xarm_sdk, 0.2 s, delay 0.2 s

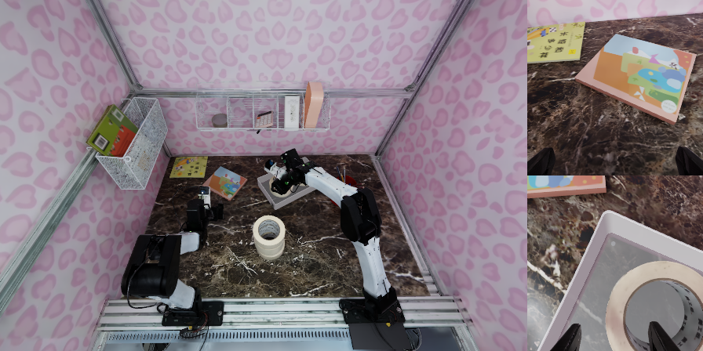R 480 0 77, 33 43 -84, 79 -61 -1, 51. L 398 292 74, 89 -1 -46, -4 -100 -6, 92. Camera -106 63 879, 63 0 -78, -1 -100 -1
right.set_servo_cartesian([479.9, -0.1, 77.2, -179.6, -32.8, 52.3])
right.set_gripper_position(470)
left.set_servo_cartesian([398.2, 292.1, 73.7, -173.0, -62.2, -8.6])
left.set_gripper_position(850)

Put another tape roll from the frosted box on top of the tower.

right.set_servo_cartesian([489.9, 5.7, 35.9, -179.6, -32.9, 51.9])
right.set_gripper_position(394)
left.set_servo_cartesian([398.3, 292.1, 73.9, -173.0, -62.3, -8.6])
